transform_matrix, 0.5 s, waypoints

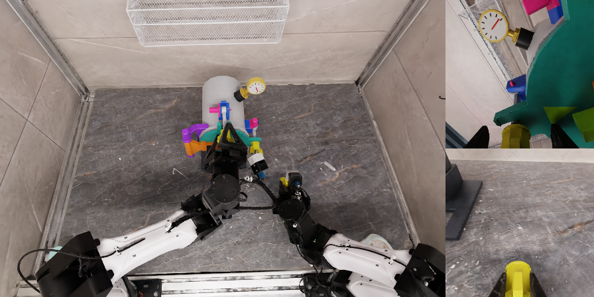R 288 -176 74, 91 -1 -42, 0 -100 1, 21. L 352 15 289, 100 -1 1, 1 42 -91, 54. Camera 33 30 838, 45 -2 -89, -4 -100 0
right matrix: 0.424 -0.002 0.906 0.288 0.007 -1.000 -0.006 -0.176 0.906 0.008 -0.424 0.074; gripper: 0.021
left matrix: -0.002 0.012 1.000 0.352 -0.907 0.422 -0.007 0.015 -0.422 -0.907 0.010 0.289; gripper: 0.054

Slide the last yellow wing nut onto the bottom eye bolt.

right matrix: 0.429 -0.004 0.903 0.288 0.006 -1.000 -0.007 -0.175 0.903 0.009 -0.429 0.073; gripper: 0.010
left matrix: -0.009 0.014 1.000 0.343 -0.973 0.232 -0.012 0.014 -0.232 -0.973 0.012 0.291; gripper: 0.055
